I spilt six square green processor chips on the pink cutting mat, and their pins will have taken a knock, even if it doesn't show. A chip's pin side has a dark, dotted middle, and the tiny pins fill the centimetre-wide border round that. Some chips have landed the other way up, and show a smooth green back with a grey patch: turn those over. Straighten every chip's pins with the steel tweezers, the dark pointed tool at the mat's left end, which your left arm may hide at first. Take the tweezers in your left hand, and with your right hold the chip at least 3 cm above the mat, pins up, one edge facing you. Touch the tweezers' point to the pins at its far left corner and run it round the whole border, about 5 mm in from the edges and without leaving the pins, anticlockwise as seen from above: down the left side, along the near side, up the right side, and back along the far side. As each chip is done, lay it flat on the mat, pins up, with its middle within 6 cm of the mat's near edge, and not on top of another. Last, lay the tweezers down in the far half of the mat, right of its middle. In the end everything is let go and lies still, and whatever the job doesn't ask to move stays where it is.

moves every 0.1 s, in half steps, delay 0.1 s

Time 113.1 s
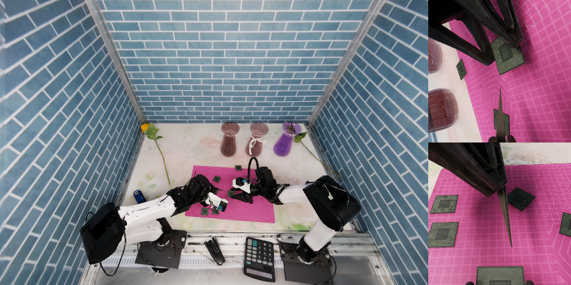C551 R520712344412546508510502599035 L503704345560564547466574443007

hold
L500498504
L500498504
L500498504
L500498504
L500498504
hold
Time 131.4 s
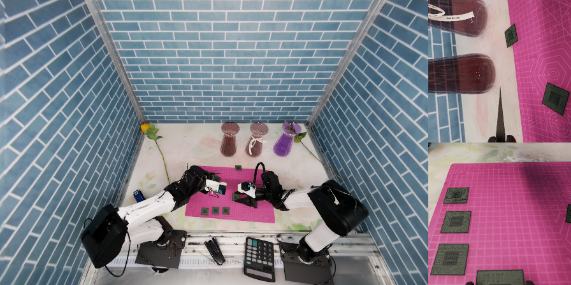C551 R525714336410543509510499600035 L495689363553546571494586449007

R508530444506506504490 L426440549517472489494
R507530465505506502490 L442460532511478495494
R508536476502504499490 L450468525509482495494
R509534487498504496490 L468476516507490496494
R509528491497504495490 L480482510505494497494
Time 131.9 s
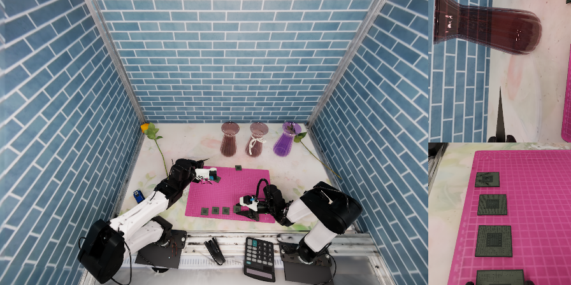C551 R526719327410543509509499600035 L484681371543538582506589455007

R509524491497504495490 L495484503
R510526488495504494490 L498484501
R510530488495504494490 L498486501
R510528488495504494490 L498484501
R511520490496502496517 L498486501
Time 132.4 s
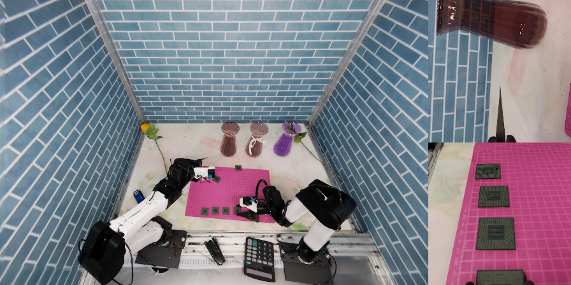C551 R526722326411545508510501600035 L482681372541538583507589456007

R510510493499500498517 L498490501
R506504495502502499516 L498494501
R504500494
R502490495504502500500
R504480498507504501500
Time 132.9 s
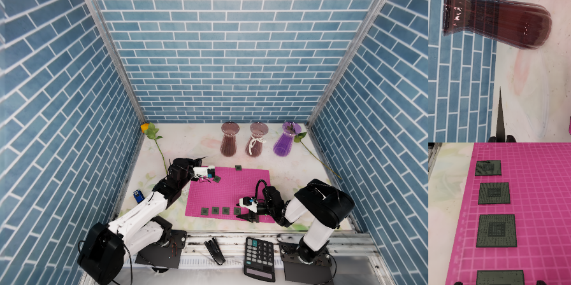C551 R526722327411544509510501600051 L482679372541536584508590457007

R498470541501514497500
R496466581491526491500
R479480627485546488500
R472496649481564485500
R471522638478566482505
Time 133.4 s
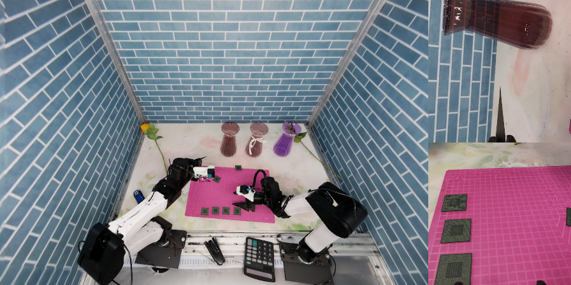C551 R521710344412542523524497597051 L482679372541536584508590457007

R475536627478564482505
R478530603487548488500
R483522585495534494500
R485522555500520496500
R481518534502508499500
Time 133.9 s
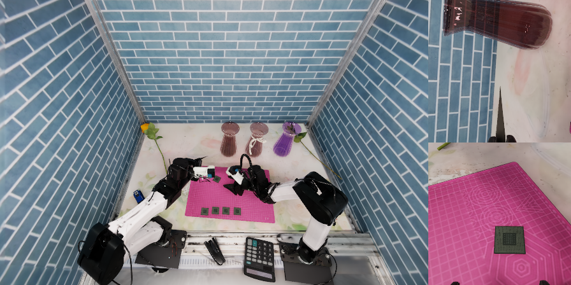C551 R514713363423549540547502588055 L482679372541536584508590457007

R484516517
R486514512
R491508509
R494504510
R496502511504504500500
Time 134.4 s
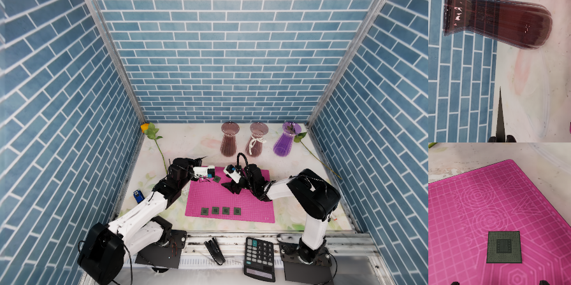C551 R512715364423550540547503588055 L482679372541536584508590457007

R496502511504504500500
R496502511504504500500
R497502508
R497500508
R498498505
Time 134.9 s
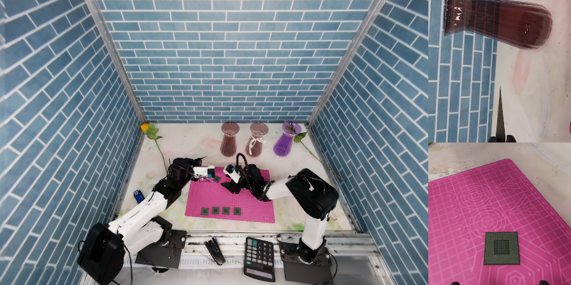C551 R512716365424550541548502588055 L482679372541536584508590457007

R497496504
hold
hold
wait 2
R481504512503502501500
R463506525504504504500
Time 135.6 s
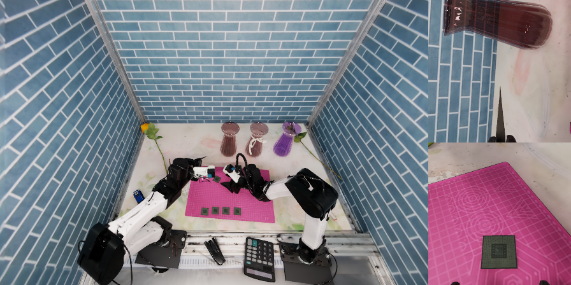C551 R511715366424549542549501587055 L482679372541536584508590457007

R450512530506502504500
R451514527506502504500
R465514520
R478516514503502501500
R492516506
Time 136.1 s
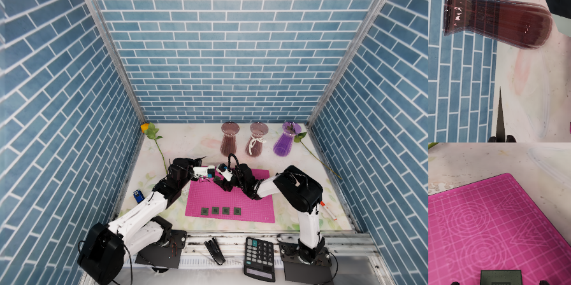C551 R502719370423546544549499587055 L482679372541536584508590457007

R499514503497500499500
R503512501
R503510501
R504512498497500499500
R504514498
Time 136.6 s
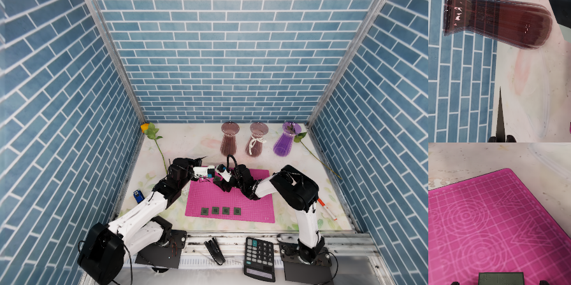C551 R502721371423547543549500587055 L482679372541536584508590457007

R504512498496500497500
R504514498
R504516498
R505518497
R505518497496500497500
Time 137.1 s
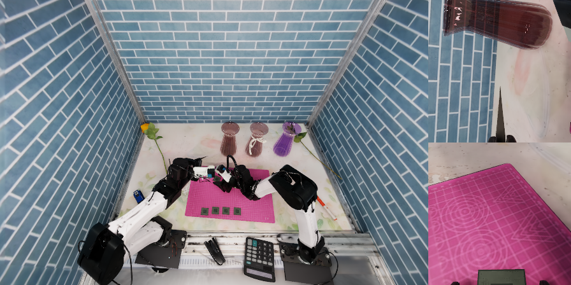C551 R502723371423548543549500587055 L482679372541536584508590457007

R506520495496500496500
R508524494493500495500
R508528494493500495500
R510528493493498495485
R512526492495498494485
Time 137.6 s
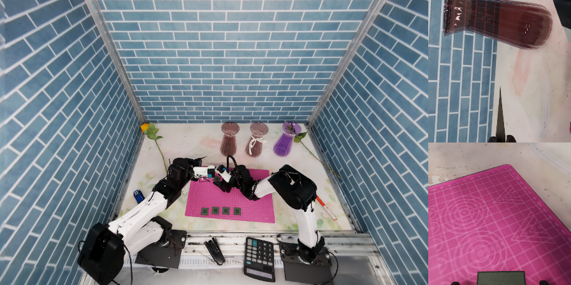C551 R501723371423547543549500587049 L482679372541536584508590457007

R512522492495500494485
R512520492495500494493
R507496496498498496462
R501472497503498501464
R524474463498482496466
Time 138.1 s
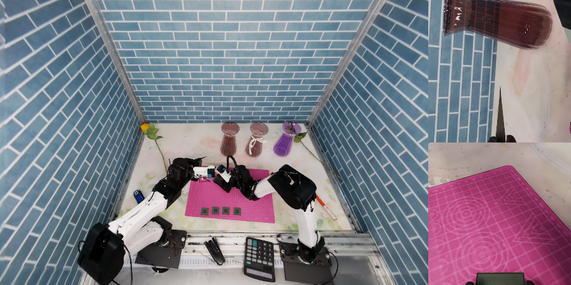C551 R501723371423547543549500587035 L482679372541536584508590457007

R547476429493468490466
R573470391493446495466
R588472372493432499490
R591480375494432501490
R586486378493436504490
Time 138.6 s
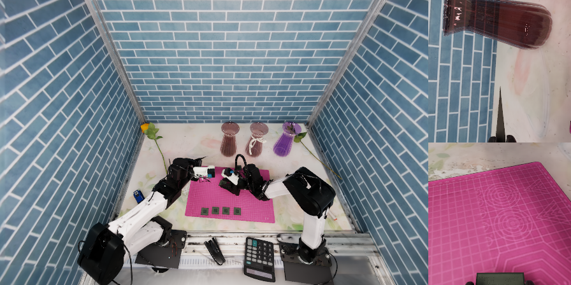C551 R511716360416548526530501595035 L482679372541536584508590457007

R566486399495454503490 L489544501488496508494
R551488420496470502490 L479586502477490516494
R539492435496482502490 L506622481467502523494
R538494443496490500490 L536646457461516529494
R530500453493494499490 L567638424465530529494
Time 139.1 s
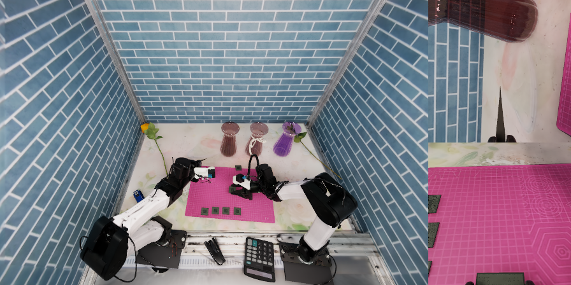C551 R522712348412546511512499599035 L483690371539548579501585448007

R521502462493494499490 L585622403471540526494
R513506469493494499490 L582588400481542521494
R514510470490494498490 L573564405486540516494
R514510470490494498490 L555548414491534513494
R514510470491494500490 L544542419493530513494
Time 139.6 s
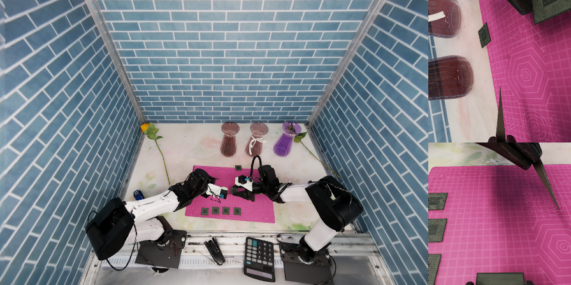C551 R523711347412546511512499599035 L502702354555560559476578443007

R511506474493496499490 L525550427487526513494
R505502484 L511558429481524516494
R501498493 L505534457487516509494
L509506478496510500494
L508500485497506499494
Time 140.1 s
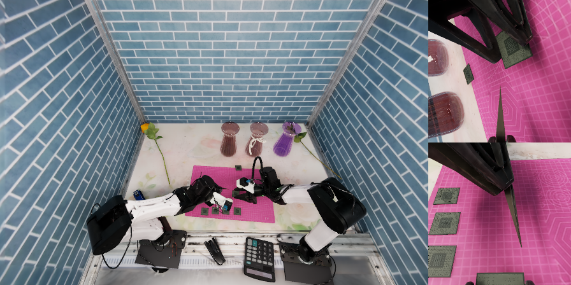C551 R524712344412547508510502600035 L507704345560563550467576444007

L507500487500506500494
L507502487
L504504489
L504504489
L504504491
L504504491
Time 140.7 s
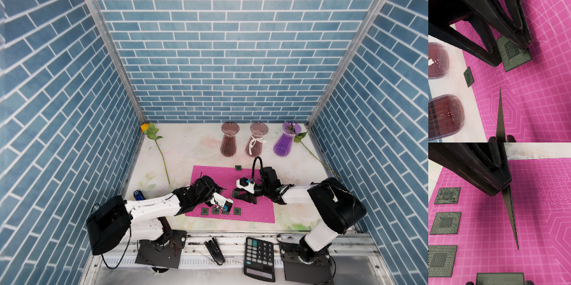C551 R524712344412547508510502600035 L508703345561563549467576444007

L503504492
L500504496
L498504496
L499504498
L499504498
L497504499
L497504499
L497504499
L497504499
L497504499
L497504499
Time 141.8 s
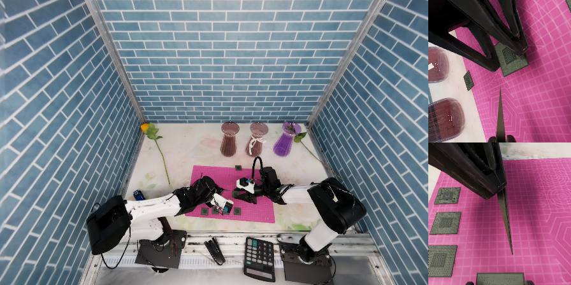C551 R524712344412547508510502600035 L509703344561563548466576445007

R488500490502494499490 L499506494
R477500480502490499490 L500510491497502504494
R474500475502490499490 L499512485498504505494
R474500475502488499490 L498516483496504506494
R481500485502492499490 L496516484496504506494
R488500490 L494516488496502506494
R491500496 L491516491496500506494
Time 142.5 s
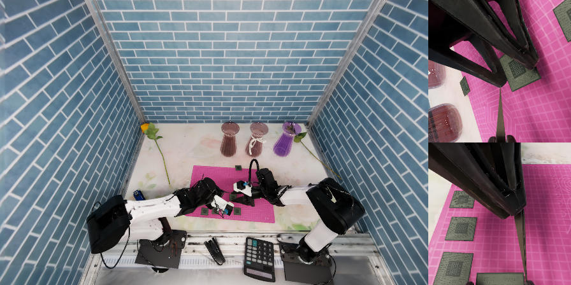C551 R521712339412547502503502600035 L509704341561564546463575445007

R493500499 L491516491496500506494
R498496505501500502490 L489518492496500509494
R503494514504502503490 L487520491494500510494
R503494514 L489518492496500509494
R501494511 L493514495496500506494
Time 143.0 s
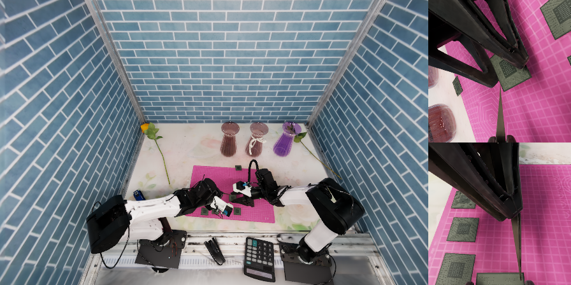C551 R520712339412547502503502600035 L508706340560567544461573444007

R502494513502502504490 L495512491
R505494515504504503490 L498510487497502504494
R507494519 L501512484497504504494
R507494519504504503490 L502512486497504504494
R507494519501504502490 L502512486497504504494
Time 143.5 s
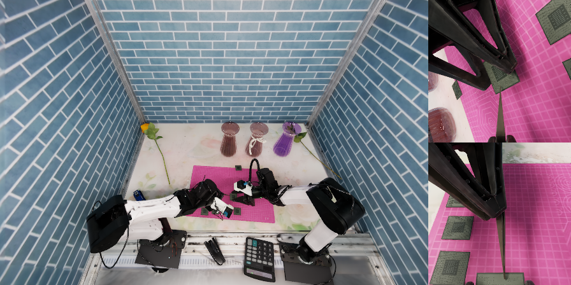C551 R522712341412547504506501600035 L509706339561567543459573445007

R506494517501504502490 L502512486497504504494
R499494507501500502490 L498512487
R489494496501496502490 L497510490
R484494490502494504490 L499512489497502504494
R482494487502492504490 L501512484497504504494
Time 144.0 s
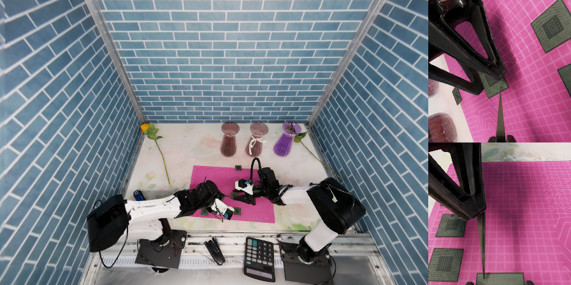C551 R523712342412547505507501600035 L510706337562567541458573446007

R478494482504490503490 L503510480497506504494
R477496480501490502490 L505512479497506504494
R478496480501490502490 L503512480497506504494
R479496481501490502490 L503510480497506504494
R485496488501494502490 L498510492497502504494
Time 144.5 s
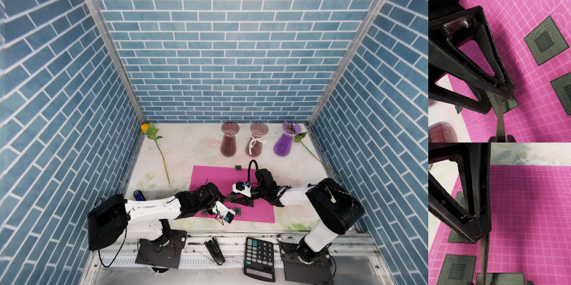C551 R519712338412547501501501600035 L512706334564567538455573448007

R487494493 L493510504499498503494
R490494494501496502490 L488510511499494503494
R489494492 L488510511499494503494
R487496491501494502490 L486510516497492504494
R486496489501494502490 L484510517497492504494
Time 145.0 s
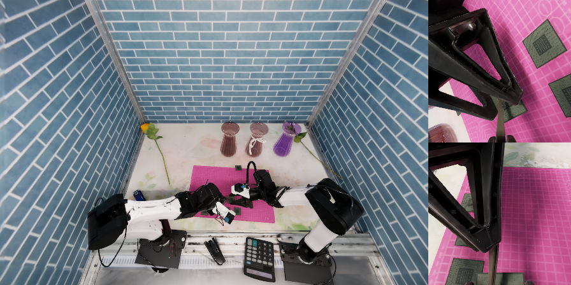C551 R518712336412547499499501600035 L512706334564567538456573448007

R486496489501494502490 L482510518497490504494
R486494489502494504490 L483510515497492504494
R494494501502498504490 L486512512498494505494
R501494511501502502490 L488512508498494505494
R506496517501504502490 L487512509498494505494
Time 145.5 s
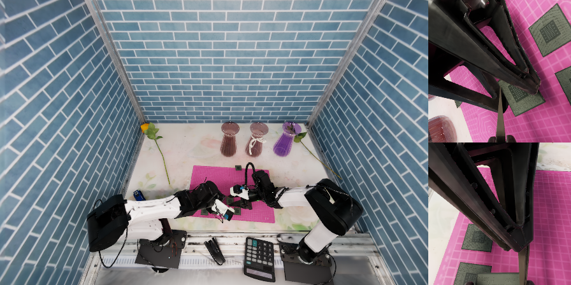C551 R517712334412547497497501600035 L511706336562567541458573446007

R508496521501506502490 L482512514498492505494
R513496525501508502490 L480512519498490505494
R513496525501508502490 L479512520498490505494
R513494525501508502490 L479512520498490505494
R513496525501506502490 L479512520498490505494
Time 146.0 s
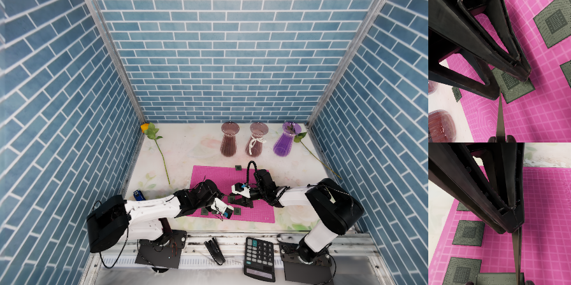C551 R519712337412547500501501600035 L509706339561567543459573444007

R510494520501506502490 L483510515497492504494
R505494515 L488510511499494503494
R514498524501508502490 L496492522504492496494
R527500536500514500490 L501476538509488487494
R523500528498510501490 L502482526506492490494
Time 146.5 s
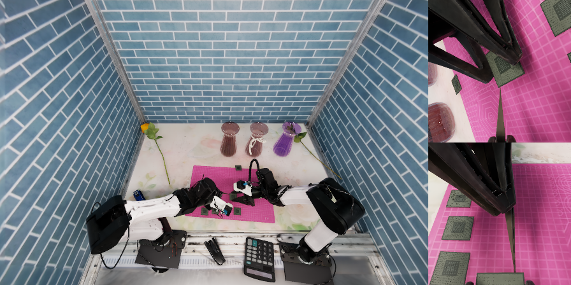C551 R522712342412547506507501600035 L507705342559566546462573443007

R513500513 L506490508504498494494
L506498499
L504498500
hold
hold
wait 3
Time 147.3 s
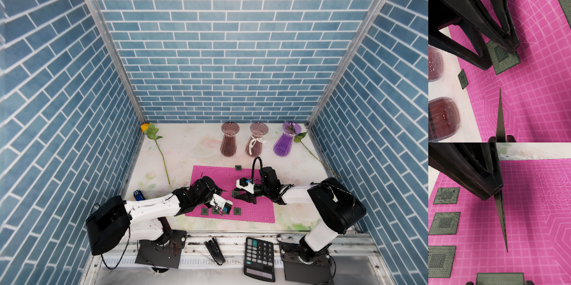C551 R524712344412547508509501600035 L507704343560565547464574443007

hold
hold
hold
hold
L499504498
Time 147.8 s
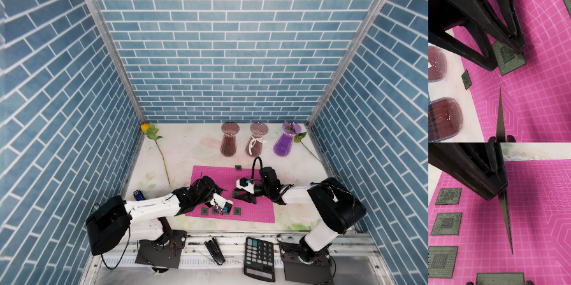C551 R524712343412547507509502600035 L508704344561563548465575444007

L499506498
L499504498
hold
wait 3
R516498483510498506490 L489484530504490494494
R533496463521496510490 L478466558509480487494
